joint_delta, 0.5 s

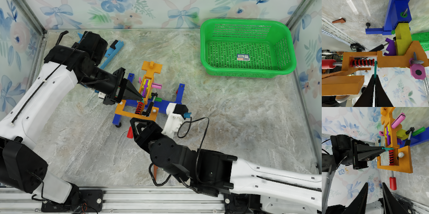R joints 76 76 57 -5 30 91, 188 68 276, 68 63 -36, -13 -38 -91, 31. L joints -18 98 90 -71 52 -97, 285 74 243, -14 -79 -60, 97 -23 8, 3. Camera -2 0 844, 39 1 -92, 0 -100 -1

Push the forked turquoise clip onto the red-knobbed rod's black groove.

R500500500500500500501 L500488496500498502497
